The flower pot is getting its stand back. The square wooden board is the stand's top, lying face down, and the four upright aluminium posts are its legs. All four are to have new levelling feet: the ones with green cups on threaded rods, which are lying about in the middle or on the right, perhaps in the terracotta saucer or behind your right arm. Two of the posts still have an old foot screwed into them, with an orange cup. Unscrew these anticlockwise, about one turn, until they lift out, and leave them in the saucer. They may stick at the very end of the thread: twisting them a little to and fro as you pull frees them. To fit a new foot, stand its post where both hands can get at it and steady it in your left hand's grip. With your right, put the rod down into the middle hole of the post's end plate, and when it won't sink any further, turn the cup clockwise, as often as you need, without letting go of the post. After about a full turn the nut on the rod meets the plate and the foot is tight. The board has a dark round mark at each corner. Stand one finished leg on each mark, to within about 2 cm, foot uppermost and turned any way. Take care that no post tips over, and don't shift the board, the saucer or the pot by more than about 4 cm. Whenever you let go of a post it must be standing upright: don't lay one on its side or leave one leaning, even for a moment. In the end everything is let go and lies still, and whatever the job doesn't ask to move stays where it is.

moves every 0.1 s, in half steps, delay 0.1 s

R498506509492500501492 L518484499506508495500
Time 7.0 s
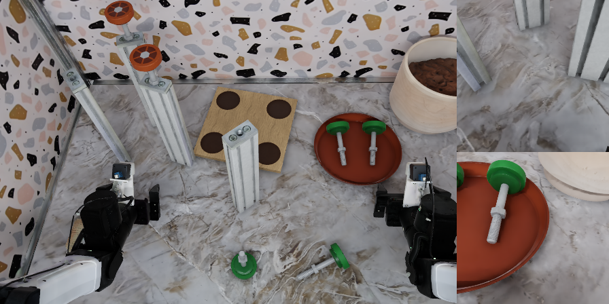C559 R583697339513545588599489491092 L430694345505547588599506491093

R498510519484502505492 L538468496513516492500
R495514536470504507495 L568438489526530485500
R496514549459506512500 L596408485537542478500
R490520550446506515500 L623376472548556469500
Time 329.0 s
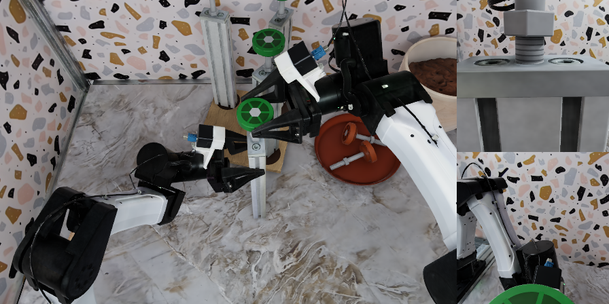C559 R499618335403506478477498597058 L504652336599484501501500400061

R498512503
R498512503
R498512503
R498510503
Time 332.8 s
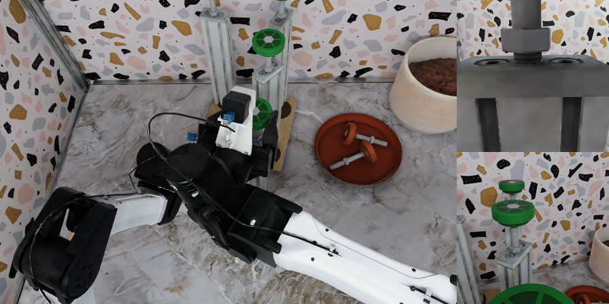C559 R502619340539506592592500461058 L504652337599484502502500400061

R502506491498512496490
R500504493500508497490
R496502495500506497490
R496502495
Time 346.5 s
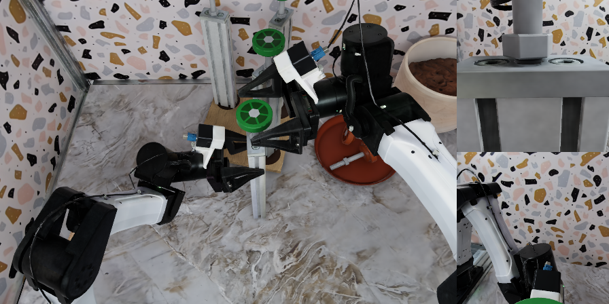C559 R498618335402504481481502598089 L504652336599484501501500400061

R498512506
R498512506
R499514504
R499514504
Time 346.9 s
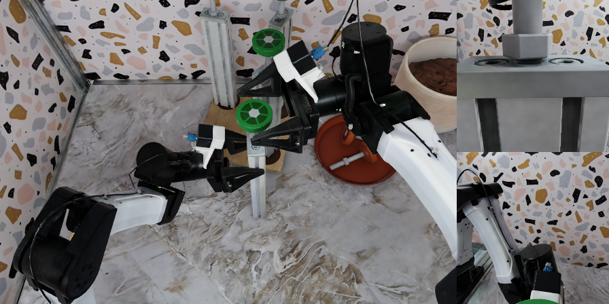C559 R498617335402504481481501598089 L504652336599484501501500400061

R499514504
R499514504
R499512504
R499508502
hold
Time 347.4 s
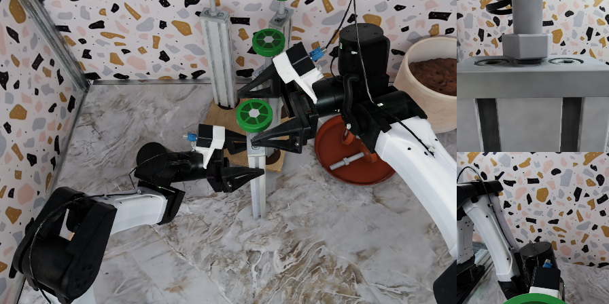C559 R498619336402504480480501598089 L504652336599484501501500400061

hold
hold
R500500500500500500495
R500500500500500500495
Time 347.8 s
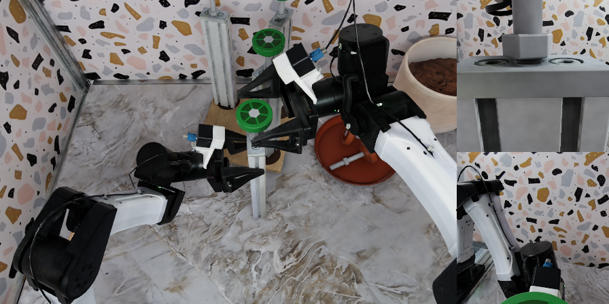C559 R498619336402503479479501598089 L504652336599484501501500400061

R500500500500500500492
R500500500500500500492
R500500500500500500492
R500500500500500500492
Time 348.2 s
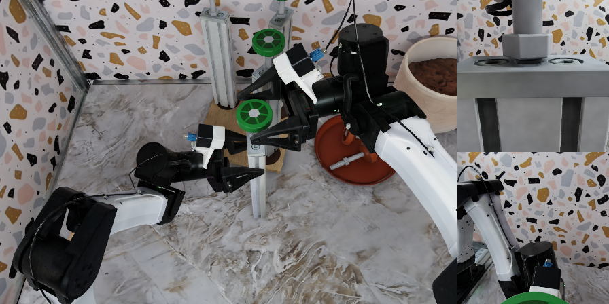C559 R498619336402503479479501598078 L504652336599484501501500400061

R500500500500500500492
R500500500500500500492
R500500500500500500492
R500500500500500500492
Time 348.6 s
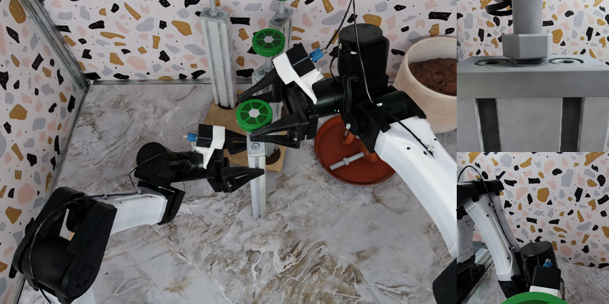C559 R498619336402503479479501598067 L504652336599484501501500400061

R500500500500500500492
R500500500500500500492
R500500500500500500492
R500500500500500500492
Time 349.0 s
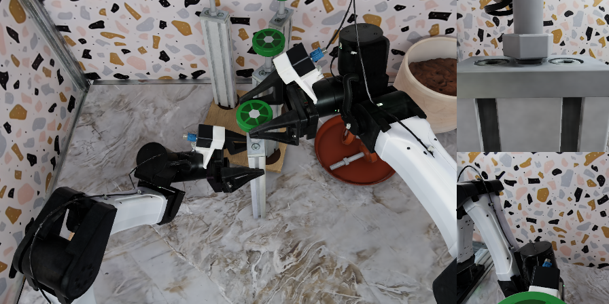C559 R498619336402503479479500598058 L504652336599484501501500400061

R500500500500500500495
R500500500500500500495
R498500503501508498506
R497498508503516500500
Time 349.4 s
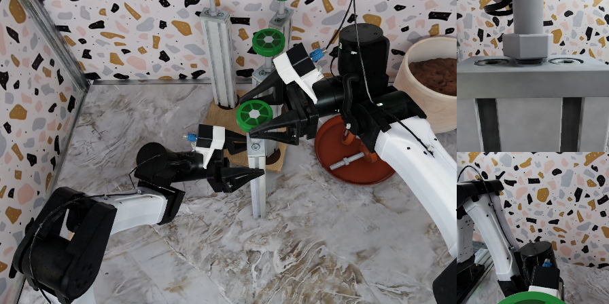C559 R498619336402503479479500598058 L504652336599484501501500400061

R496492515502542501500
R496486522503564502500
R504488538500600503500
R515490556496628505500
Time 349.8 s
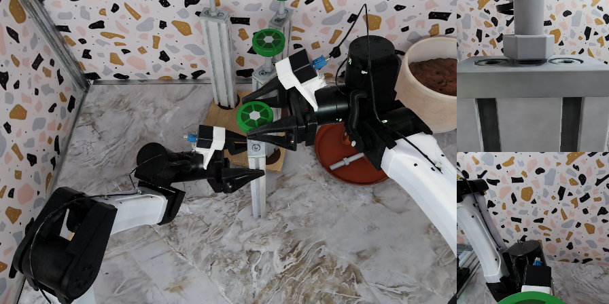C559 R498619336400504500500499600058 L504652336599484500500501400061

R525496556495642504500
R537504555493644502500
R542506547495640504500
R550506540495636504500
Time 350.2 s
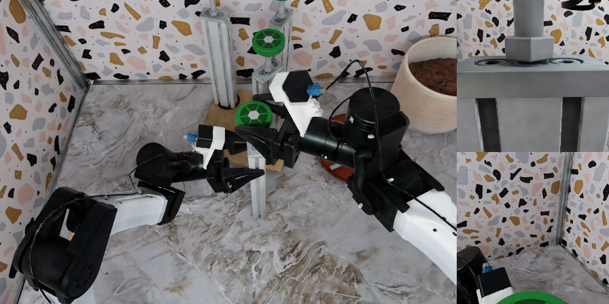C559 R498619338419505558558499581058 L504652336599484501501500400061

R556506529496634505500
R560506520496632505500
R564508508498634506500
R563506502498636506500
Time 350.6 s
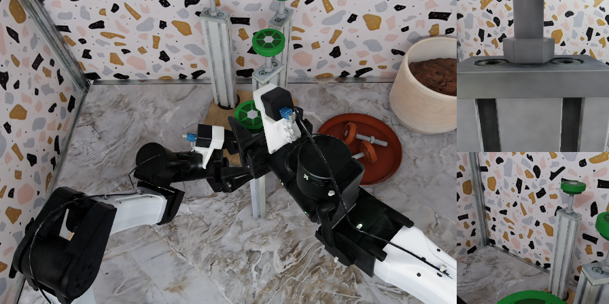C559 R499619339463505593593498537058 L504652336599484501501500400061

R561508495499634504500
R555508483500630503500
R543508480502604501500
R530510477500580500500
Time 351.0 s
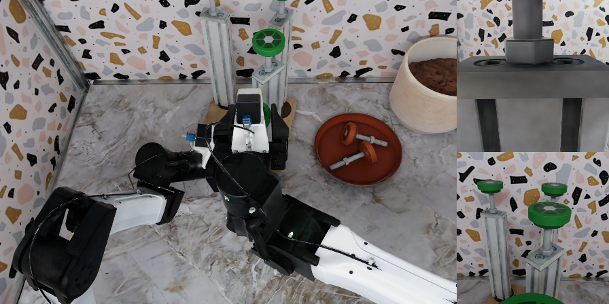C559 R501620341519504598598499481058 L503652336599484501501500400061

R518508479500552500500
R508508483500532500500
R504506485502518501500
R498504486502512501500
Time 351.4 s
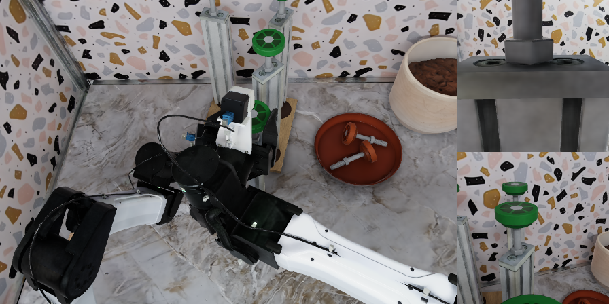C559 R501620341535504593594499465057 L503652336599484501501500400061

R498504486502510501500
R498504486502508501500
R498504486502506501500
R498504486502506501500
